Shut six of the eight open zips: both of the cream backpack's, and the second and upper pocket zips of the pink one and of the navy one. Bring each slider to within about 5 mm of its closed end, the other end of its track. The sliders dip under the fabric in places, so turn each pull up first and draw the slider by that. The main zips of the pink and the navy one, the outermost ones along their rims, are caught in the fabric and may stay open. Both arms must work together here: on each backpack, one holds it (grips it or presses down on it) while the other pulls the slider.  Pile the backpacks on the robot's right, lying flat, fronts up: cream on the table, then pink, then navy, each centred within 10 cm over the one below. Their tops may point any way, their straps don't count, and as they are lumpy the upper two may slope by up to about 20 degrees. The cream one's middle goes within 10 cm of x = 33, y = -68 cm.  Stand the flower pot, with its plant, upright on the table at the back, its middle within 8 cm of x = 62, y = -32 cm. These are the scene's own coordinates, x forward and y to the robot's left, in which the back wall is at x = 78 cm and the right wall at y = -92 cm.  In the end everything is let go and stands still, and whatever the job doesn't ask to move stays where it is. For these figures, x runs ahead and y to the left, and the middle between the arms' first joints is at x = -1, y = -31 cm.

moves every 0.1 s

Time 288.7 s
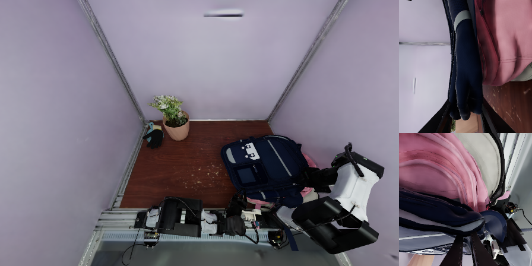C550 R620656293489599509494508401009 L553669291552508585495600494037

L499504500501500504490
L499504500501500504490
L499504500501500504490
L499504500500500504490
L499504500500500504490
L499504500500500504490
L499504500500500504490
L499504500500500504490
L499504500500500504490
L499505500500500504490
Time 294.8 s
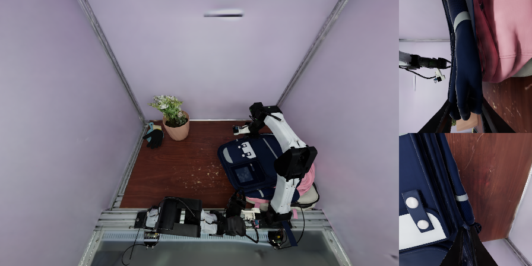C550 R570656366487598516499484599009 L551670292548508587494600493037

R488501471490488498492 L506504497500504503490
R488501471490489499492 L506504497500504503490
R488501471490489500492 L506504498500504503490
R489501471490490500492 L506504498500504503490
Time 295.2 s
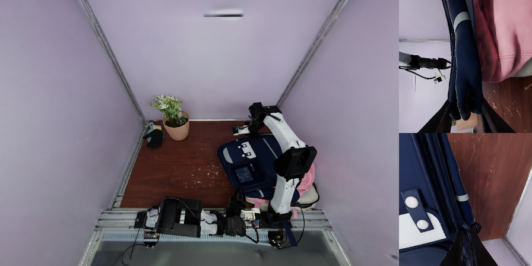C550 R570656366488598516498484599009 L551670292548508587494600493037

R489501471490490500492 L506504498500504503490
R489501471490490500492 L506504498500504503490
R489501471490490500492 L506504498500504503490
R489501471489490500492 L506504498500504503490
R484501470489491503492 L506504498500504503490
R479500468488492506492 L505504498500504503490
R479501468488492505492 L505504498500504503490
R475500467487492507492 L505504498500504503490
R472500466487493509492 L505504498500504503490
R470500465486493511492 L505504498500504503490
R467500464486494512492 L505504498500504503490
R464500464486494513492 L505504498500504503490
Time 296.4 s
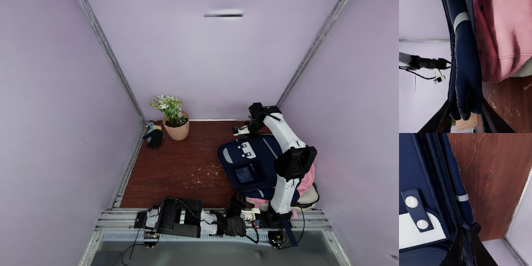C550 R570656366488598516497484599009 L551670291548509587494600493037

R461499463485495515492 L505504498500504503490
R461499463485495515492 L505503499501504503490
R461499463485495515492 L505503499501504503490
R461499463485495515492 L505503499501504503490
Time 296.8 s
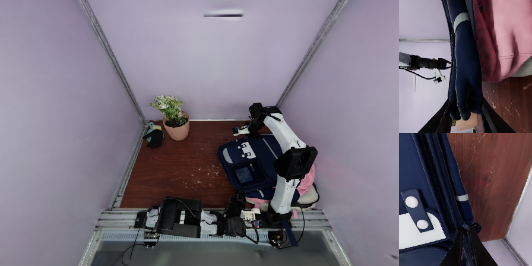C550 R570656366487598516497483599009 L551670291549509587494600493037

R462499463485495514492 L505503499501504503490
R462499463485495514492 L505503499501504503490
R462499463485494514492 L505503499501504503490
R462499463485494514492 L505503500501504503490
R462499463485495514492 L505503500501504503490
R462499463485494514492 L505503500501504503490
R463499463485494514492 L505503500501504503490
R463499463485494514492 L505503500501504503490
R477499478491497508492 L506503500500504503490
R492499493497499503492 L506503500500504503490
R494499496499499502514 L506503500500504503490
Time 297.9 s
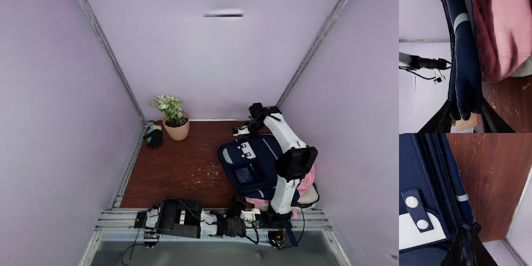C550 R569656366487598516497483599009 L551670291549509587494600493037

R497499499500499500509 L505503500500504503490
R497495497499500500525 L504495501498501493490
R499490497499500500516 L502488500495499484490
R499472496501500500513 L500481500493497475490
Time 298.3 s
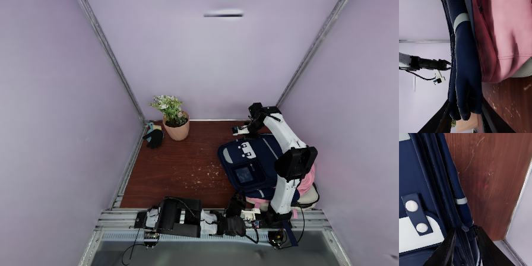C550 R569655367485597518497481598035 L551670291549509587494600493037

R499456495504500501500 L498475501490495467490
R511455484503506500500 L496469502488493459490
R523462470501512500500 L494464503485492451490
R544475452495522499500 L491458504484490444490
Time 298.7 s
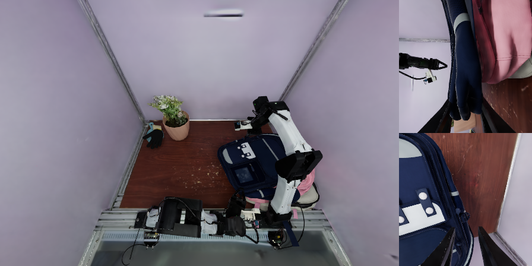C550 R571644366485596525501474597038 L551671291549509587497600491037

R562476441493531498500 L489450505482489438490
R572477437493537497494 L486444505481488431490
R572481436493539496494 L484439506479487425490
R569486436495539497493 L485440506481487430490
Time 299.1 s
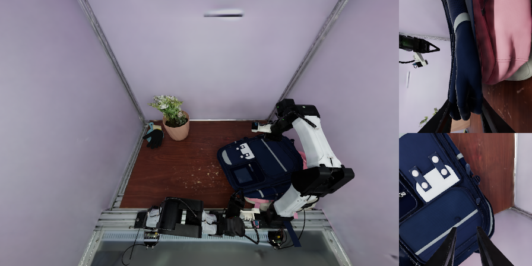C550 R593637350494597525535478591032 L551672291549509587504599487037

R567488435496539497500 L486440506483487435490
R563491432498539497495 L487441507485488439490
R558493431499538497500 L488442506486488442490
R550500428501537500492 L489443506486488444490
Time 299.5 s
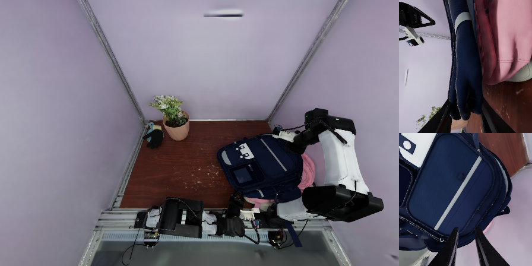C550 R613636330506597525568478570025 L551672291549509587507599486037

R546504428504537502494 L489444506487489445490
R539510426506536503491 L490437506486489441490
R533512428508535504494 L489429506485489436490
R529514429509533505492 L487417506486490431490
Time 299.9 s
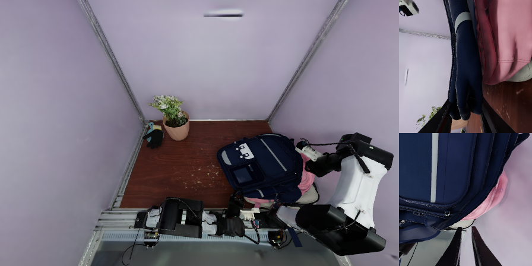C550 R628641304514596526592478533014 L551671291549508587507599486037

R529515431509532505495 L485405506486490427490
R526517436509530505494 L483397506486490425490
R523518441510528505500 L481392506486491424490
R516523451512520505494 L480390506486491425490
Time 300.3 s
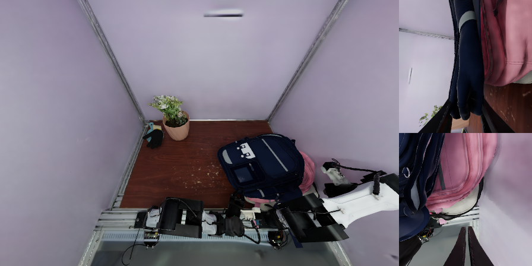C550 R639648280519594527598483491001 L551668291549505587509599489036

R511528458514513505500 L479386506486492426490
R503537470516502506500 L479387506487492428490
R499544478519495506500 L479388506488492429490
R496548486520491505500 L479392506488493431490
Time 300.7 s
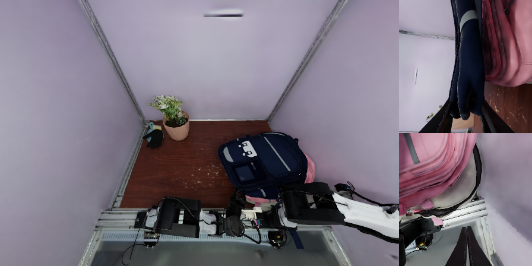C550 R641663266515591539597494477000 L550663292548502587507600494035

R494547491521490504500 L479394505488493433490
R495541497517491501500 L479393505488494433490
R497537501513492499500 L479392505488494433490
R498532505508494498500 L480392505488495433490
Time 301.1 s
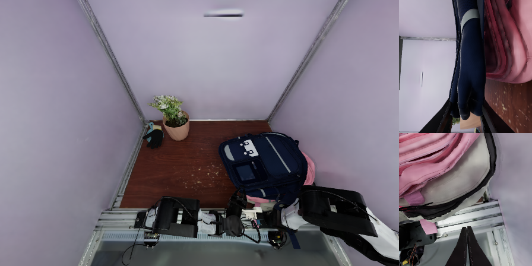C550 R639679264508584554598502482000 L550661292548501588499600499035

R500531506505496498500 L480392505488495432490
R500518505503498498500 L480395504487496431490
R501507503 L480399504486496430490
R501498502 L480401504485497428490
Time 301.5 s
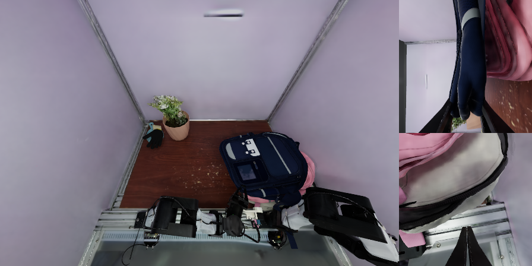C550 R640686264510583555599498484000 L550659292548500588493600503035

R498496503 L480402505484497427490
R495496504503500503500 L479402505483497426490
R493496505503500504500 L479402505483496425490
R492496505503500505500 L479402505483496425490
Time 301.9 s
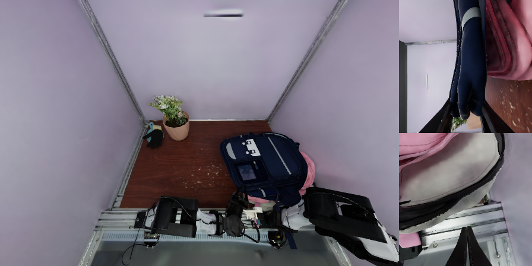C550 R641686264512583555599496485000 L550659292548500588493600504035

R492496505503500505500 L479402505483497425490
R492496505503500505500 L479403505483497425490
R492496505503500505500 L479403505483497425490
R492496505503500505500 L479403505483497425490
R492495505503500505500 L479403505483497425490
R492496505503500505500 L479403505483497425490
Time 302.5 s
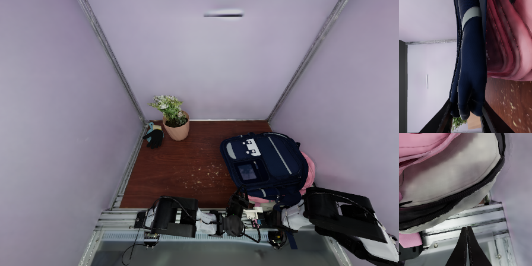C550 R640686264511583555599497484000 L551657292547499588495600504035

R493496504503500504500 L479406504483497427490
R495496503502500503500 L479415504484498430490
R495496503502500503500 L479432503486500436490
R495496503502500503500 L482449501488502444490
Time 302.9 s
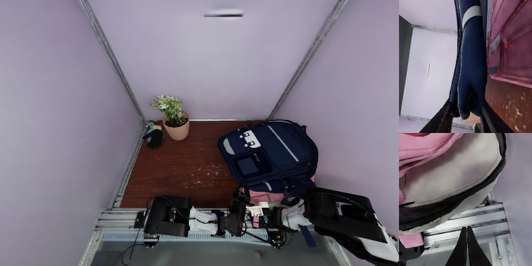C550 R640686264510583555599498485000 L549644293541493591515599501035

R495496503502500503500 L486459500489504449490
R495496503502500503500 L488461499490505451490
R496496503502500503500 L489461499490505451490
R497497502 L489461499490505452490
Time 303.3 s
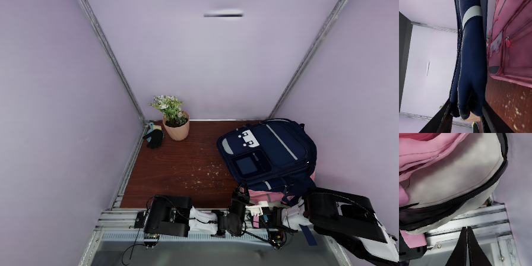C550 R639686265509582556599500485000 L548644293540493591516599500035

R499497501 L489461499491505452490
R500498500 L489461498491505452490
R501497500 L489460498491506452490
R501498500 L490460498491506452490
R501498499 L490461498491506452490
R501498500 L490460498491506452490
R497498506499498500500 L490460501491506453490
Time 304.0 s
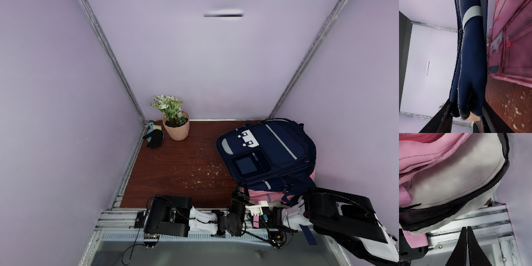C550 R639686265508582557599501485000 L548644293540493592516599500035

R494497512498496501500 L490459503492505454490
R490497517497495501500 L491459505492505456490
R486498519496495501500 L492460506493505458490
R480498519500496505500 L492460507494505459490
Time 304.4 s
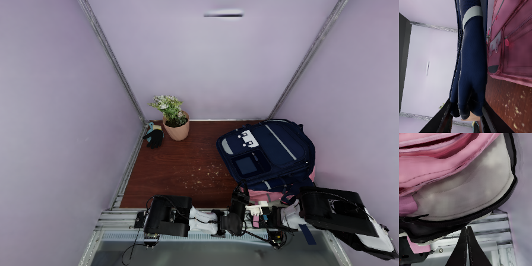C550 R637685270506583555600498492000 L548645294539494592515599500035

R475497520503497509500 L493459509494505460490
R470496523507497514500 L493457509495506460490
R464494527509496517500 L494457508496506461490
R461493531509493516500 L495456507496507461490
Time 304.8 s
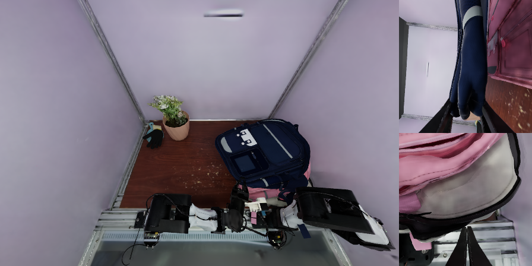C550 R634684275499582557600502498000 L548646297538495592509600501035

R462493532507490513500 L496456507496507462490
R467493530505487509500 L495456504496507461490
R473494527503486505500 L495456502495506460490
R477495526502486503500 L494456500495505459490
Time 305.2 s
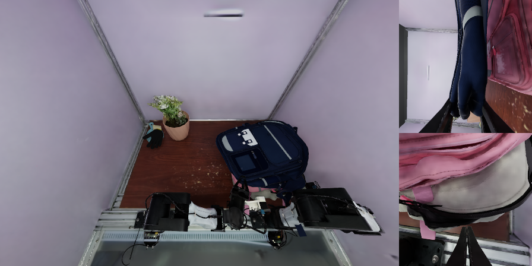C550 R627683284486580558599507515000 L548647298540496592503600503035

R479497526501487502500 L494456500494505458490
R481497525501488501500 L494456500494505457490
R484498521501491501500 L493455500494505457490
R488498518501493500500 L493454500494504456490
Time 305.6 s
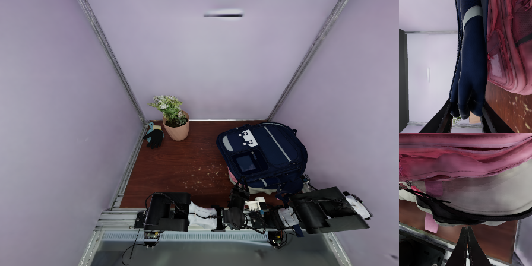C550 R622682291478581554595506530000 L549647298540497592499600503035

R493499512501497500500 L493454501494504455490
R493499511501497500500 L494454499494505456490
R494499510501497500500 L494454499494505455490
R493499511501496500500 L495455498494505456490
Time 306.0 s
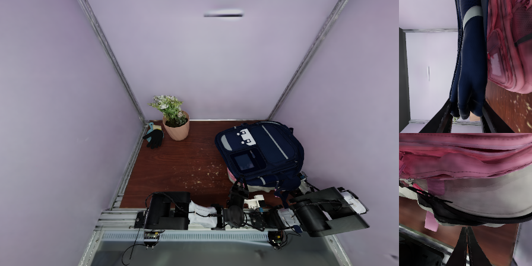C550 R621682293476581553594505534000 L548647300538497593498600503035

R493499511501496500500 L496455497494506456490
R493499511501495499500 L497455496494507456490
R494499509501496499500 L498455495495508456490
R496499506 L499456494495508457490
